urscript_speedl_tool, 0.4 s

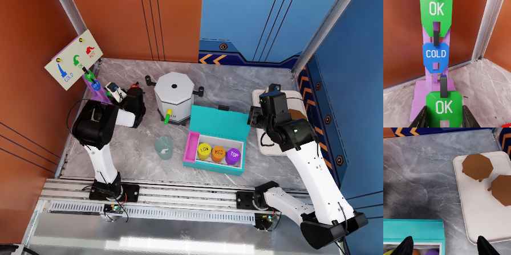R 267 640 392, 11 71 69, 99 1 -17, 67. L -359 797 587, -80 15 58, 58 -8 81, 37. Camera 913, 2 89 46, 100 -2 0

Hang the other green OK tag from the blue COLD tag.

speedl(in_tool([0.001, 0.000, 0.000, 0.00, 0.00, 0.00]), a=5) # right
rq_move(66) # right
speedl(in_tool([-0.014, 0.004, 0.025, 0.12, 0.09, 0.06]), a=5) # left
rq_move(164) # left
